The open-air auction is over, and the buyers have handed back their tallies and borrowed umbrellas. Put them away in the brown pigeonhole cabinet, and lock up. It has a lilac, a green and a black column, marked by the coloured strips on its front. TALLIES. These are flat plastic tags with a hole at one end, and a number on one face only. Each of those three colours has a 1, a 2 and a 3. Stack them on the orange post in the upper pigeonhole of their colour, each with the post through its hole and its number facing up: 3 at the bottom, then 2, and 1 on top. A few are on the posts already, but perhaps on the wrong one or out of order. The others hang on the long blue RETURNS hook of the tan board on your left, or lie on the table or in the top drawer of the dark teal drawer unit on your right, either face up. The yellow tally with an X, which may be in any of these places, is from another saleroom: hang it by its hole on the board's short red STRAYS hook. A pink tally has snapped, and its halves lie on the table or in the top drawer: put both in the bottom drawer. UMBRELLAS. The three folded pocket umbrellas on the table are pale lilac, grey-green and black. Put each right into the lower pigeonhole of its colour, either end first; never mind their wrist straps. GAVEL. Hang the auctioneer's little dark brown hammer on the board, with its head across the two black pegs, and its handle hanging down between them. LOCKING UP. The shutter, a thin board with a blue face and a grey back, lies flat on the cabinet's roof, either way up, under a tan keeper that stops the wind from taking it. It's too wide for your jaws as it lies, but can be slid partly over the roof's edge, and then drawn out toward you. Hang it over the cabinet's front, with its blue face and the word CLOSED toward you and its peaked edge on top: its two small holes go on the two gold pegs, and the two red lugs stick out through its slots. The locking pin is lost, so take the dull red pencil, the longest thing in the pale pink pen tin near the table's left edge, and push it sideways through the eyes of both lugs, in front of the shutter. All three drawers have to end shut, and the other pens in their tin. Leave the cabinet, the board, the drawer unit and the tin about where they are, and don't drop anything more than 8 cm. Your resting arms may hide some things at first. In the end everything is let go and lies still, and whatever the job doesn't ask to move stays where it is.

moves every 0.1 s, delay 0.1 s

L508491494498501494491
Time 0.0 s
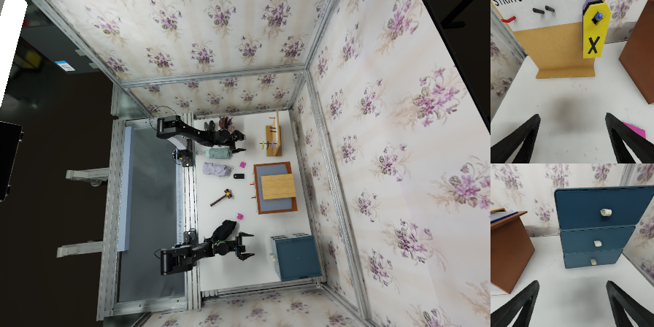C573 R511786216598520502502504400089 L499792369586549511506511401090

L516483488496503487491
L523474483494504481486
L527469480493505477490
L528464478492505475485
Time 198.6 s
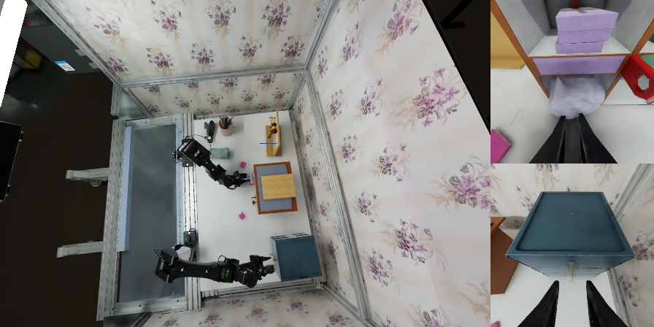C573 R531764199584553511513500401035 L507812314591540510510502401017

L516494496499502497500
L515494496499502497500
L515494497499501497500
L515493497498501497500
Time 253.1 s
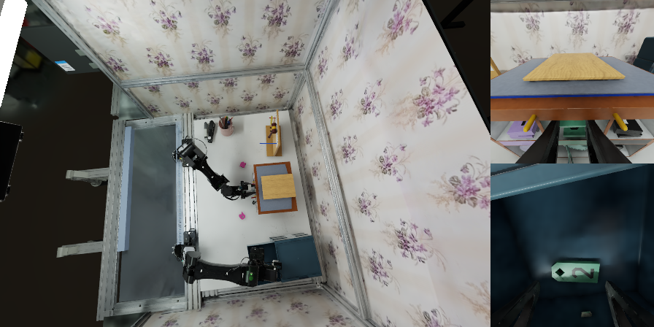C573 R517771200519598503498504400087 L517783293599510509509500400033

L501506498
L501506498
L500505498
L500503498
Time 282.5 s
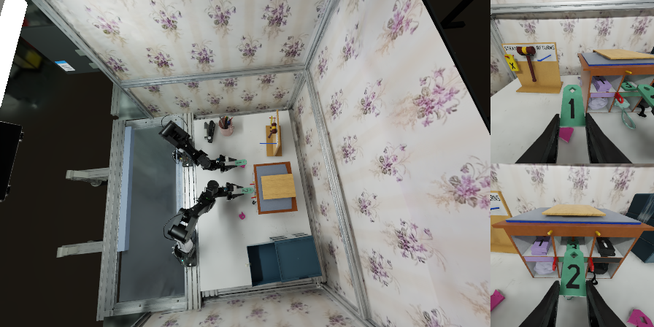C573 R496787291598516507508499400033 L486782332599510508508501400034

R499498500
hold
hold
hold
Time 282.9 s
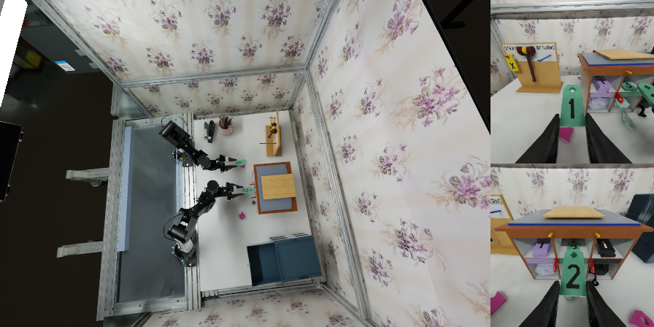C573 R496786291598516508508501400033 L486782332599510508508501400034

hold
R499502499
R499503499
R499503499
R514501500498498503490
R528500501498497504490
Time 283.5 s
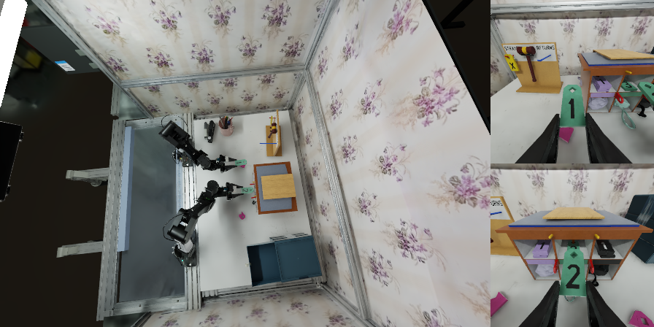C573 R497786291598516508508501400033 L486782332599510508508501400034

R530499502498497505490
R530497507499496504490
R524500512499495503490
R522503513498495503490
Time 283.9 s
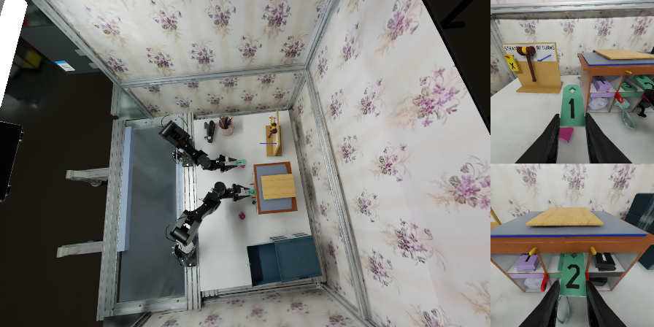C573 R506784289598518507507501400033 L486782332599510508508501400034

R517506511498496502490
R515511508497496503490
R514512508497497502490
R514511509497497502490
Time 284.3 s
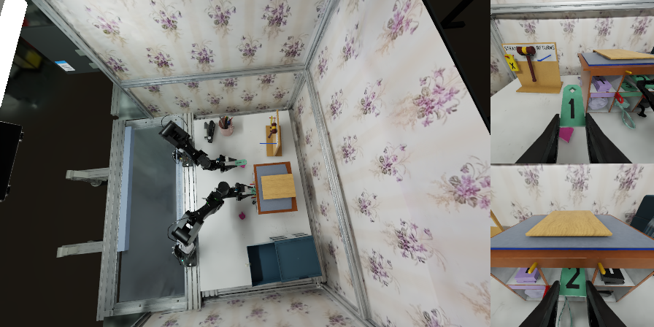C573 R511782290598519509509502400033 L486782332599510508508501400034

R513511509498498502490
R512511508498498502490
R511511507498498502490
R512512507497498502490
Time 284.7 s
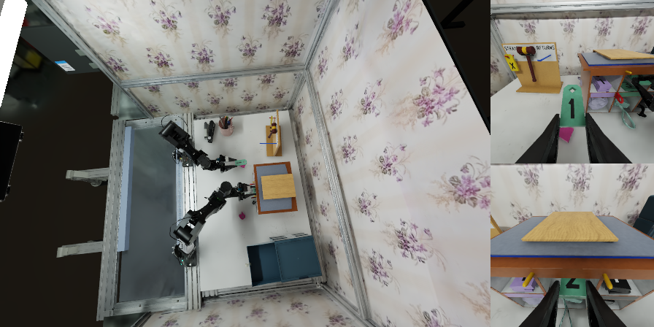C573 R514782291598519510510502400033 L486782332599510508508501400034

R510512507497498502490
R507512507498498502490
R504512506498498502490
R504511506498499502490
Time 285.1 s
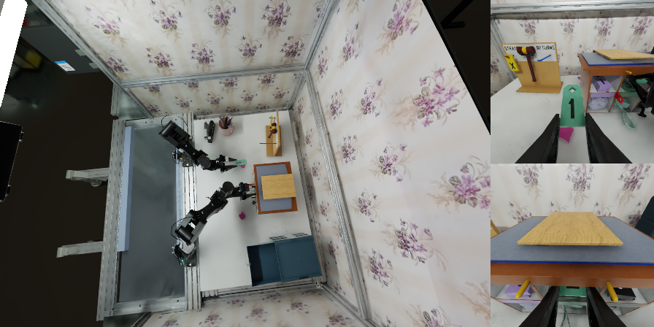C573 R516782291598519510510501401033 L486782332599510508508501400034

R504511506498499502490
R504511506
R502510504
R501507502
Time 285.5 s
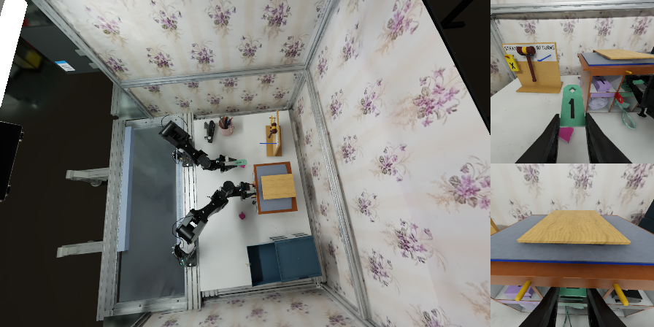C573 R517784292597520511511500401033 L486782332599510508508501400034

R501503501
hold
hold
R500503500
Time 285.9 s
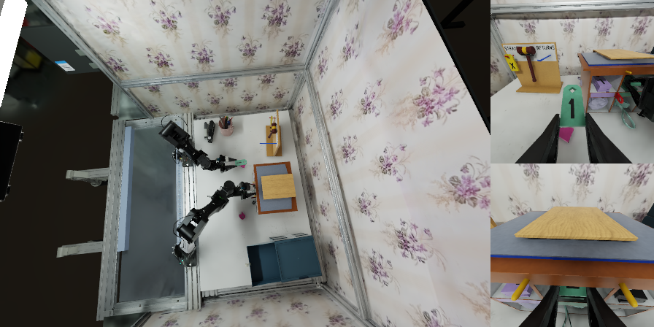C573 R517785292597521511511499401033 L486782332599510508508501400034

R500506500499500501490
R500508500
R500508500500500507490
R500509500500500513490
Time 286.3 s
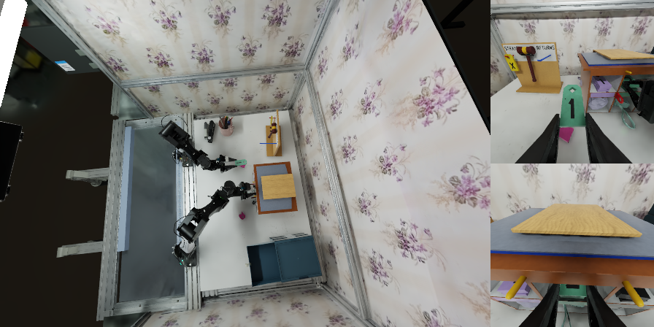C573 R518787292597522510511498401033 L486782332599510508508501400034

R499508500500500512490
R497504499501500508490
R497504498501499505490
R497503498500499504490
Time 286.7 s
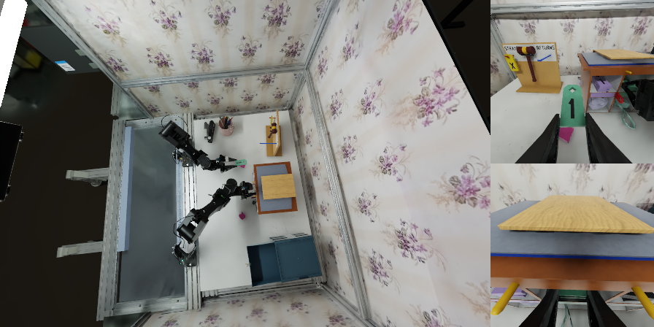C573 R518788292595529509509499400033 L486782332599510508508501400034

R497502498500498504490
R497502498499498503490
R497502498499499503490
R497502499
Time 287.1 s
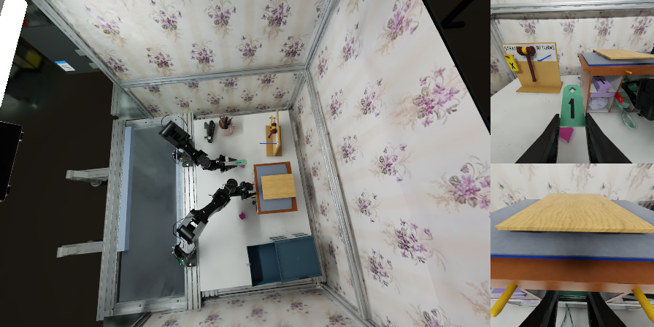C573 R518788292595531510510500401033 L486782332599510508508501400034

R497502499
R497502499
R498502499
R498502499
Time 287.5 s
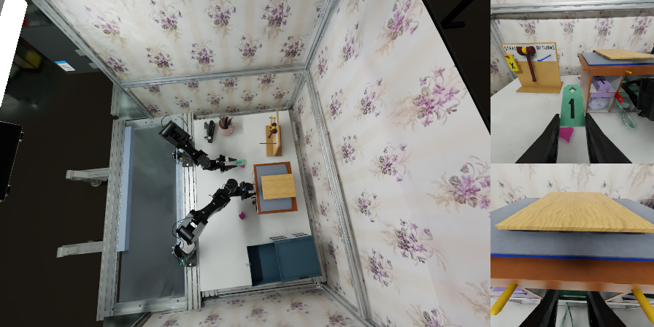C573 R518788292594532511511500401033 L486782332599510508508501400034

R499502499
R499502499
R499502498
R500502498
R500502498
R500502498
R499502498
R500502498
R499502498
R500502498
R500502498
R500502499
hold
R500501499500500500514
R500500499500500500514
R489499499500500500511
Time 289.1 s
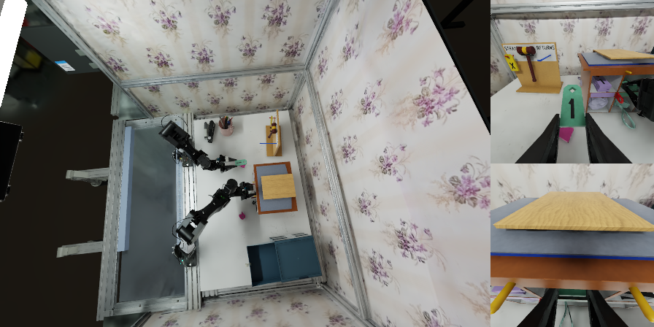C573 R518789291594533510511499401041 L486782332599510508508501400034

R480491503
R469484497501499500500
R464478494
R471470493503500499500
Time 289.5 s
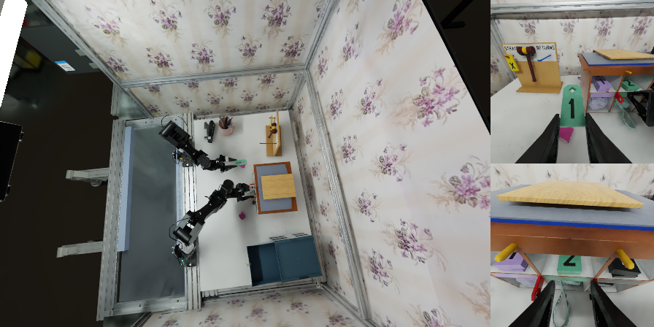C573 R510792289593537509512495401046 L486782332599510508508501400034

R488459485505502498500 L502500488
R501456478505502499500 L503501475
R506456471503502501500 L505502465
R508465478503501500500 L505504472
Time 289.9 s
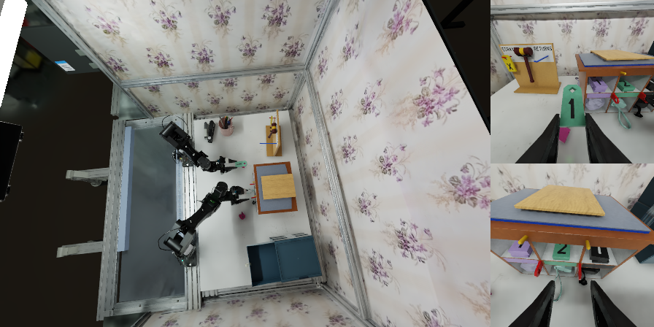C573 R504783281592539507510494401046 L487781326599510506506501400034

R505468480502499501500 L504505476500497501490
R502472479501497503500 L504505475499497502490
R502467473501497503500 L504505466499497502490
R504467479502497501500 L503506474
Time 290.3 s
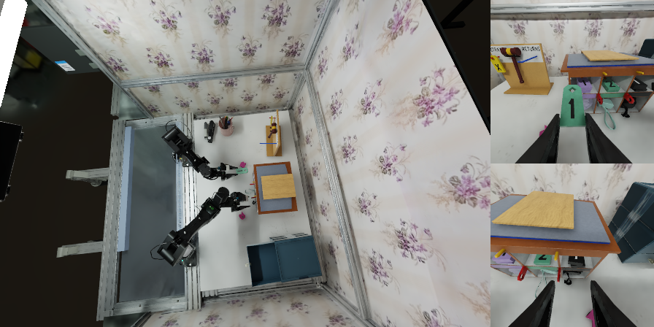C573 R505777272590542504508492401046 L488781318599510506506500400034

R502469480502497501500 L503509475501497502490
R500473479501496502500 L503510475502497502490
R500470472501496503500 L504509467501497502490
R501471479502496501500 L503507473
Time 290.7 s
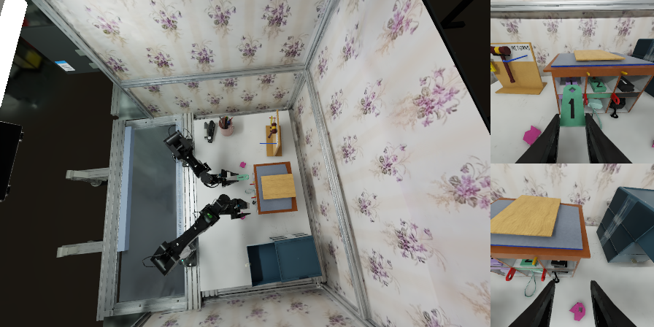C573 R505770260588547502507491401046 L490782306599510506506500400034

R499471479502496501500 L503507474501497502490
R497473478501495502500 L503509474502497502490
R497470472502495502500 L504510467502498502490
R499470479503496500500 L502510474
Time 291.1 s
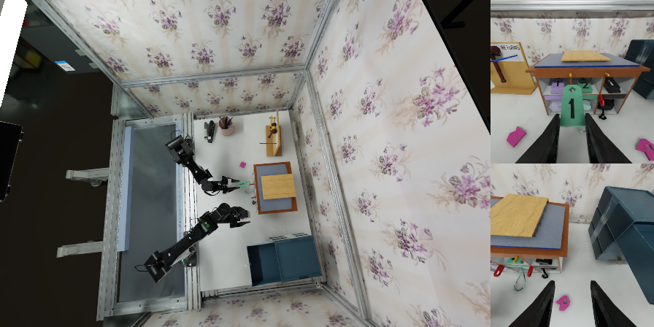C573 R504765249586551500506490401046 L491782296599511507507499400034

R498471480503495499500 L506510484502498502490
R498473479503494500500 L511509492502497502490
R497469472503494499500 L516508492
R499469479504494498500 L514507493
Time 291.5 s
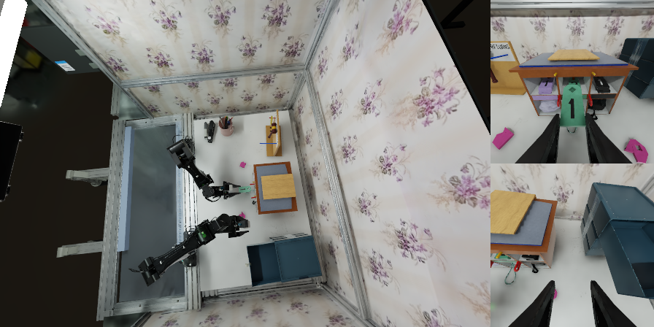C573 R502762237583556499506490401046 L494783291599511507507499400034

R497471482503493497500 L509508497
R497473480503493498500 L504508498
R497470473504493497500 L502508498
R499470480504493496500 L502508498
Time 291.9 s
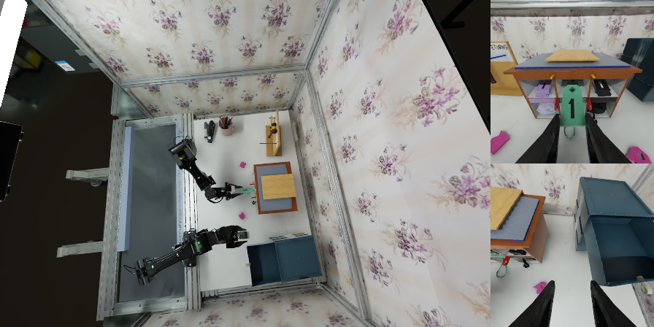C573 R500761228581559499506490401046 L495783291599511508508500400034

R499472482504492495496 L502508498
R499474481504490495500 L502507498
R498474473505491494500 L501506498
R500474483504491493500 L501503499
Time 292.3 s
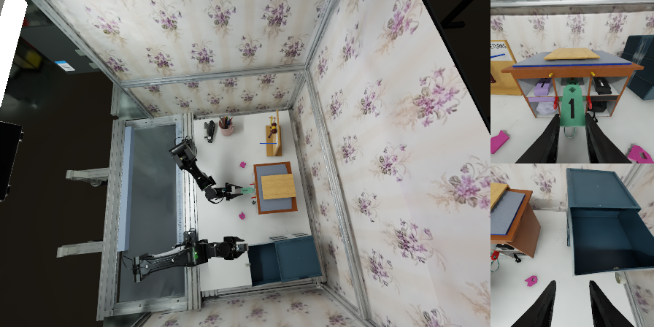C573 R497760213578563499504493400043 L496785290599512508508501400034

R500480487503489492500
R501486486503489491500
R500491474503491491500
R502489484502491491500
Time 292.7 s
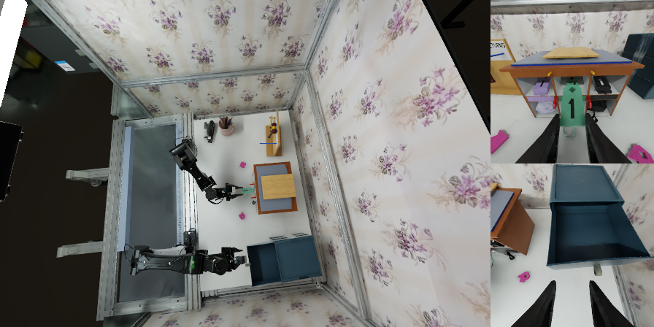C573 R494762203577564502504497400043 L496785290599512508508501400034

R505491490502489488500
R508493493502488487500
R508496489502490486500
R511490490500491485500
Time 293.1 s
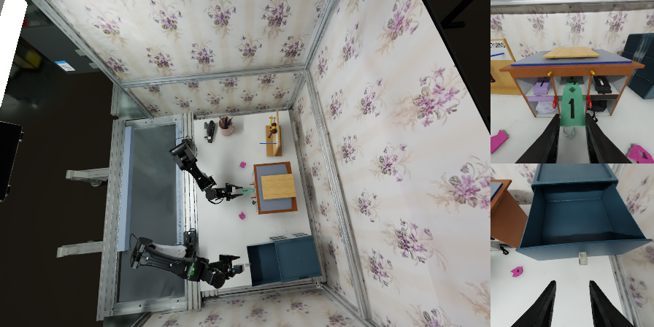C573 R491768197576565506506502400043 L496785290599512508508501400034

R514485495499491484500
R519482499498492485500
R522481501497493486500
R523480502497494487500
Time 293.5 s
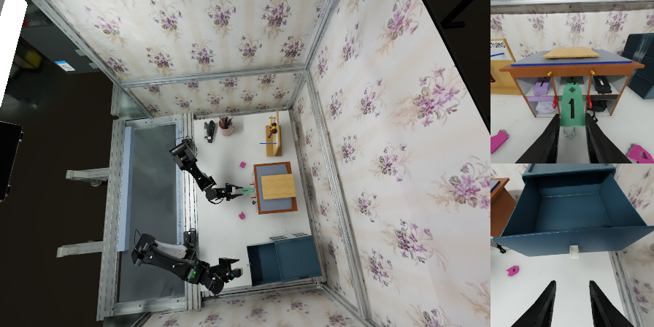C573 R491772194578562509508504400043 L496785290599512508508501400034

R522480501497495487500
R521480502497495488500
R521481502497495488500
R520482502497495489500
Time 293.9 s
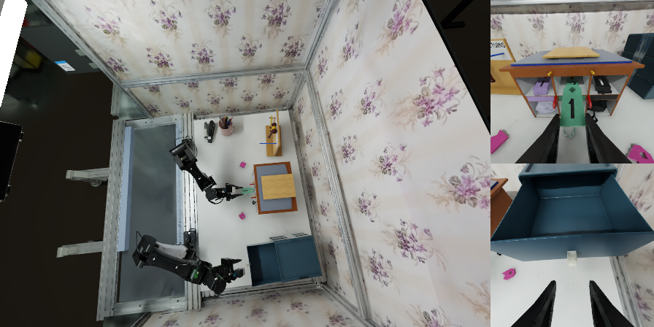C573 R495774194579561510509503401043 L496785290599512508508501400034

R518481502498496489500
R516479502498496489500
R514477502498496489500
R513477502498496489500
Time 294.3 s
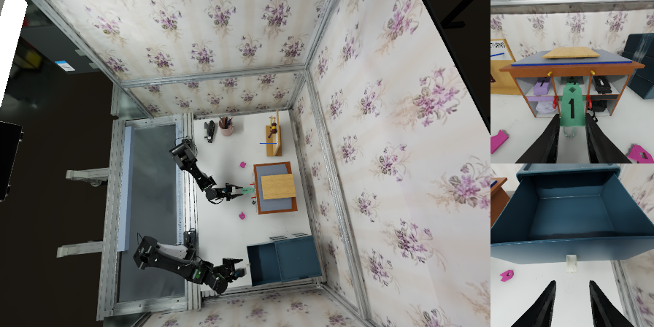C573 R496775193579560510510503401043 L496785290599512508508501400034

R513478503498496490500
R513478503498496490500
R511480502498496491500
R509483501498497492500
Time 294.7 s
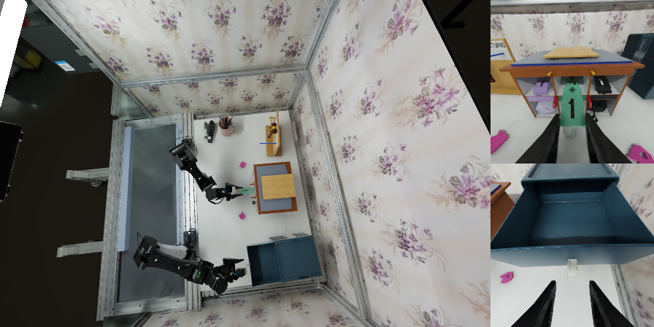C573 R497773194581557511512502401043 L496785290599512508508501400034

R507486500498498494500
R505490499499499496500
R502493499
R501496499
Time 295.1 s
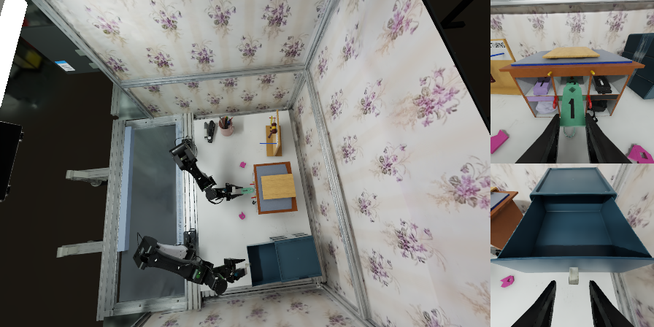C573 R499770194584553512514501401043 L496785290599512508508501400034

R500498499
hold
hold
hold
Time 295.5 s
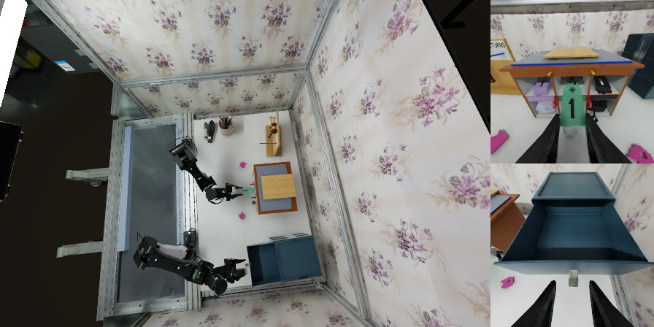C573 R499769194584552512514500401043 L496785290599512508508501400034

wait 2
L515499502
L529499504499500501490
L529499503
L528500501
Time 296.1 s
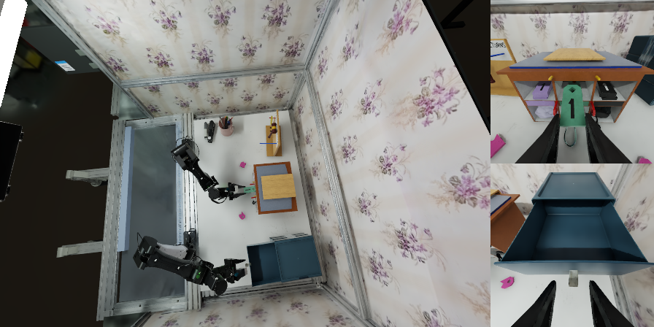C573 R499769194584552512514500401043 L501784292599512511512499401034

L522503497502504502490
L522504494502505502490
L515504495503504502490
L513503497502504502490
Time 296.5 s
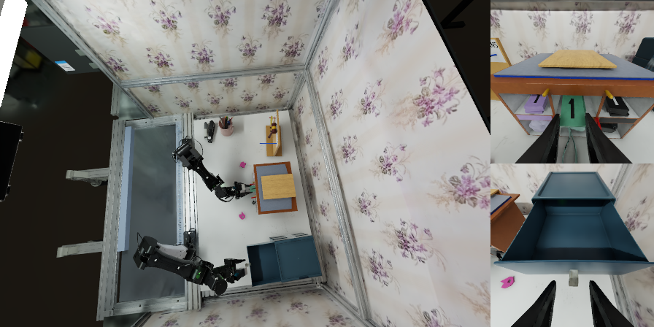C573 R499769194584553512514500401043 L510784293599512512512498401034

L511502496502504501490
L511502496502503501490
L511502496502503501490
L509502496503503501490
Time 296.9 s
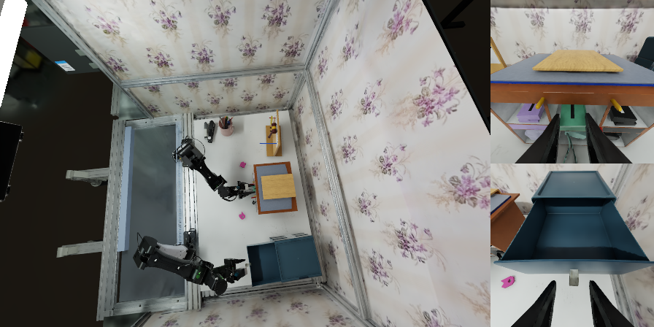C573 R499769194584553512514501401043 L514784294599513511511498401034

L509501496502503501490
L509502497502503501490
L507502497502503501490
L504502496502503501490
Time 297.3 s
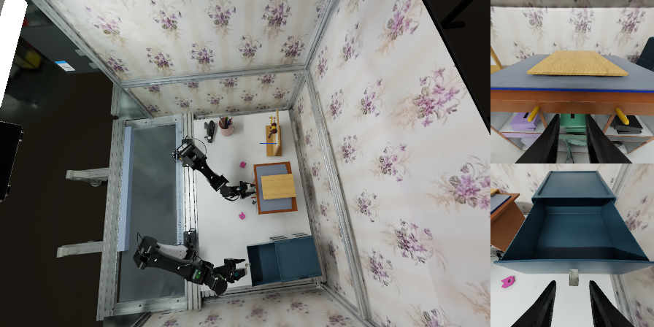C573 R499769194584553512514501401043 L517784294599513511511498401034

L501502496503503501490
L500502495502503501490
L500502496502502501490
L500502496502502501490
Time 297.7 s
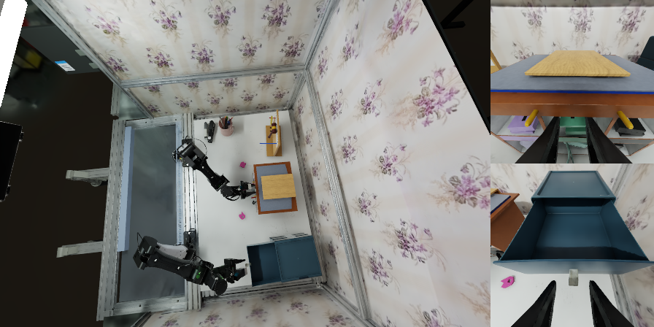C573 R499769194584553512514500401043 L517784294599513510510498401034

L500501496
L500501497
L500500498
hold
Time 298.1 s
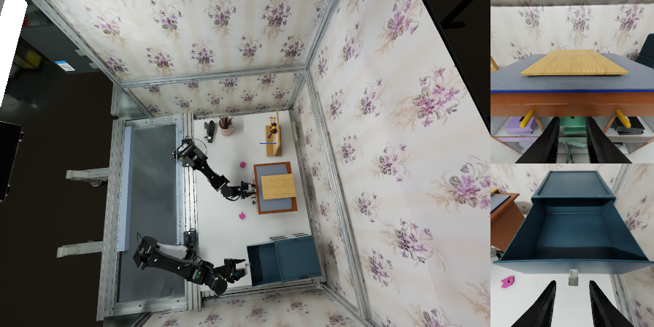C573 R499769194584553512514500401043 L517785293599513509509500400034

L500503499
L500506500501500501490
L500507500
L500505500500500505490
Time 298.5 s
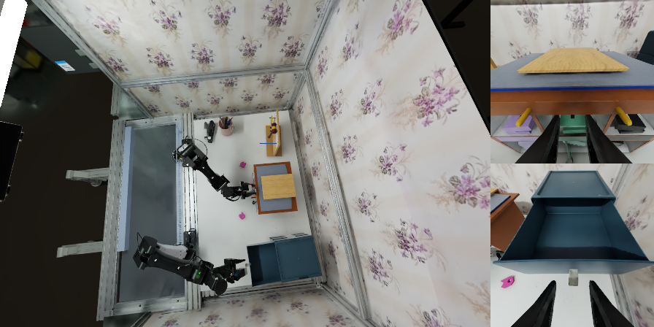C573 R499769194584553512514500401043 L517786293599514509509501400034

L500502500498500509490
L500501500497500513490
L498502501497500516490
L498503501498501514490
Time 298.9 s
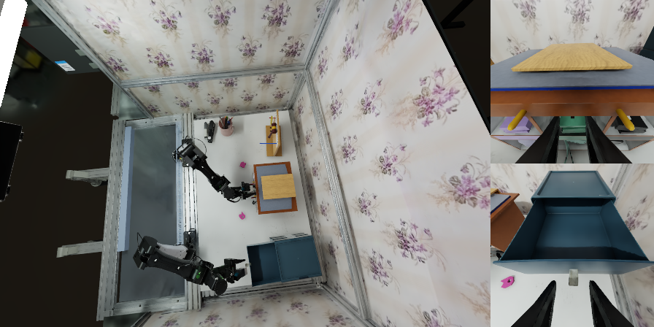C573 R499769194584553512514500401043 L518786292597522510510501401034

L498504501498502510490
L498505501498502507490
L498506501498502505490
L498501501498501503490
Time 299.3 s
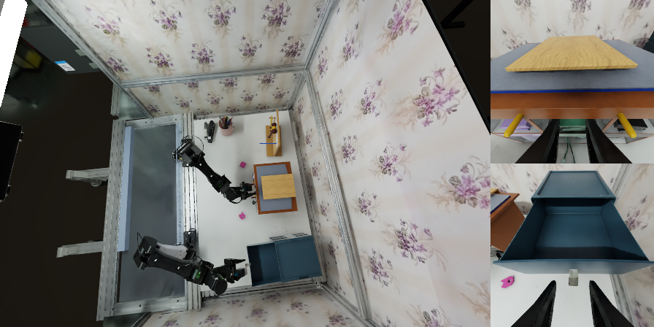C573 R499769194584553512514500401043 L518787292595528510510502401034

L498500502498501502490
L498500502
L498500501
L498500501
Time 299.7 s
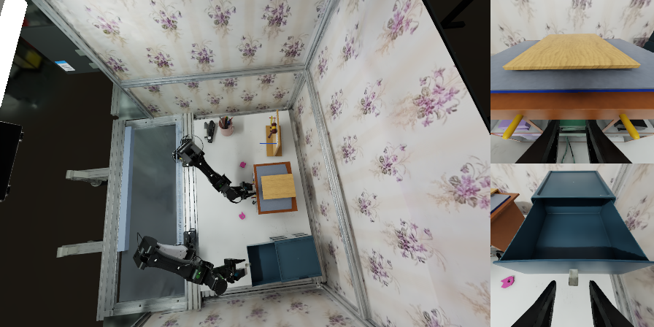C573 R499769194584553512514500401043 L518787292595530509509500400034

hold
hold
hold
hold
hold
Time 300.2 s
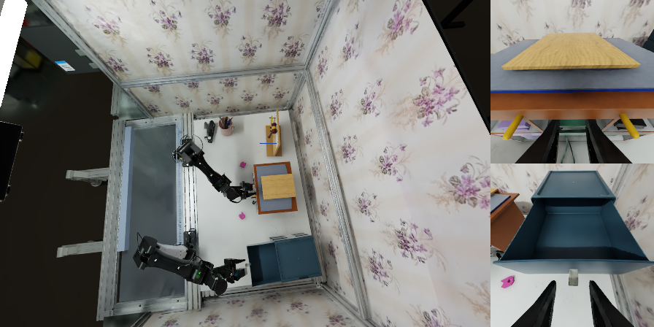C573 R499769194584553512514500401043 L518787292595531508508500400034

hold
hold
R504500500 L500500501500500500515
R509500501 L500500500500500500515
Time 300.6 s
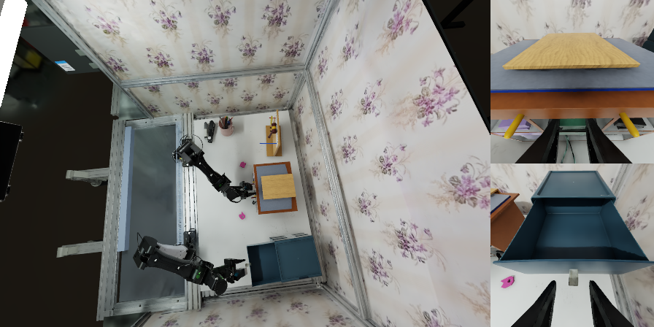C573 R499769194584553512514500401043 L517787292595531508508500400037

R513500501 L489498498500500500511
R516501502 L479495497
R525501502 L468489496
R534499503 L461481495498499496500
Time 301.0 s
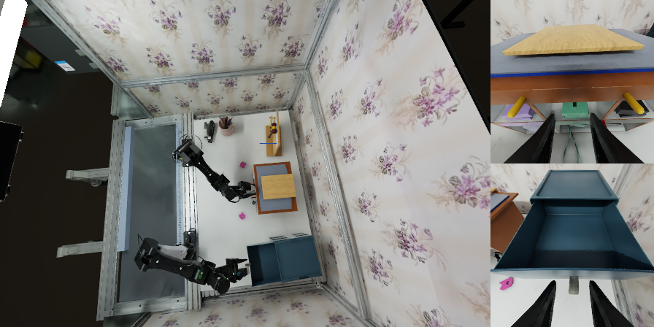C573 R503769195583554513515500401043 L511790292594534507506503400047

R534499503 L468478497497497495500
R538497503500502498500 L469488499498496489500
R541496503500502497500 L468499501499495484500
R536496502500502497500 L474503503500495485500
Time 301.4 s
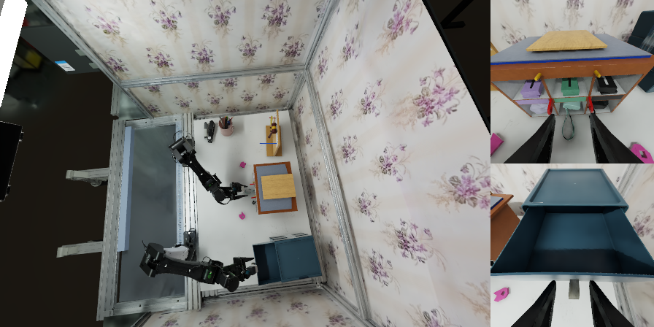C573 R512770196582555513515500401043 L501787291595530505505501400047

R538496502500502497500 L475501499499496482500
R538497503500502497500 L476499498498495480500
R535496503500502497500 L479500501498495482500
R533497502500502497500 L487496501498496487500
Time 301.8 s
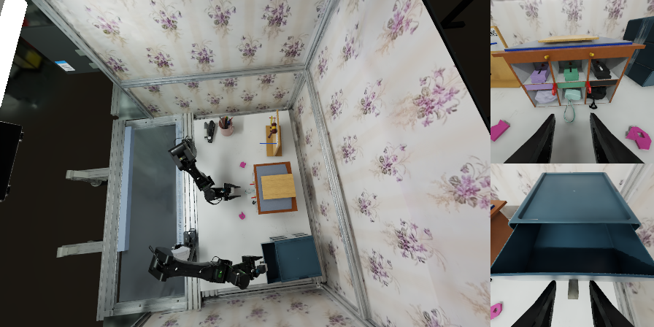C573 R524770198582555513515500401043 L489793290599516505505504400047

R529497502500502497500 L498487502496495490500
R529497502500502497500 L502486502496496493500
R524498502500501497500 L502493502498496496500
R520498501500501497500 L502498502499497498500
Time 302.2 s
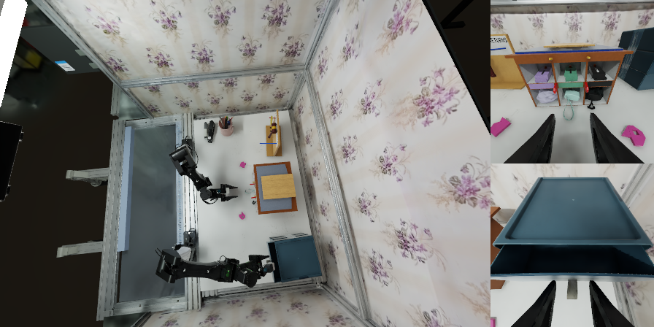C573 R531770199582556512514500401043 L488790290599509506506501400047

R518498501500501497500 L501499501500497498500
R517498501501501497500
R516499501501501497500
R515499501501501497500 L502500499
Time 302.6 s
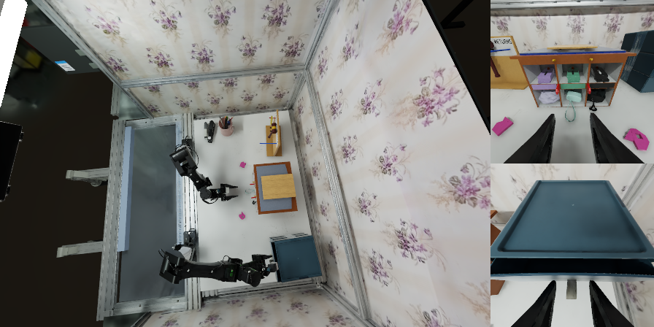C573 R534770199583555512514500401043 L488790290599508509509501400047

R516499502 L501499499
R516499502
R514499502
R511499501
